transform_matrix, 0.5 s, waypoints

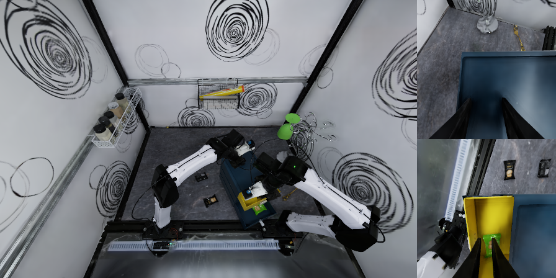R 102 -153 232, -3 21 -98, 94 33 4, 19. L 284 -99 235, 22 -57 -79, -94 -35 0, 52. Camera -129 73 893, 65 -1 -76, -1 -100 0
right matrix: -0.328 0.944 -0.035 0.102 0.922 0.328 0.208 -0.153 0.208 0.036 -0.978 0.232; gripper: 0.019
left matrix: 0.278 -0.936 0.218 0.284 -0.742 -0.353 -0.570 -0.099 0.610 -0.003 -0.792 0.235; gripper: 0.052

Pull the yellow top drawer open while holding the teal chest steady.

right matrix: -0.325 0.946 -0.008 0.095 0.929 0.321 0.186 -0.166 0.179 0.053 -0.982 0.209
left matrix: 0.301 -0.930 0.213 0.282 -0.764 -0.369 -0.529 -0.092 0.571 -0.004 -0.821 0.225; gripper: 0.053
